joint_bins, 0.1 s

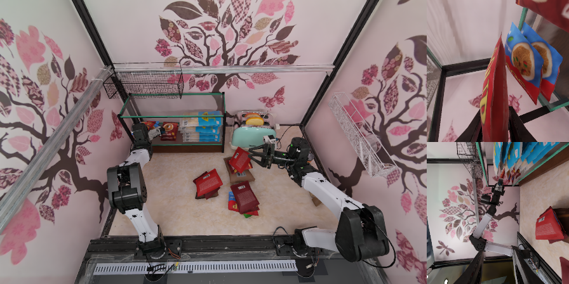R joints 9 75 46 17 -64 79, 312 -107 276, 30 95 -9, -3 -8 -100, 39. L joints 12 107 72 16 -13 90, 538 452 201, 86 41 -31, -32 -6 -95, 28. Camera -123 61 883, 64 0 -77, -2 -100 -1

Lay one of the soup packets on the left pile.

128 128 128 128 128 128 106 128 128 128 128 128 128 70
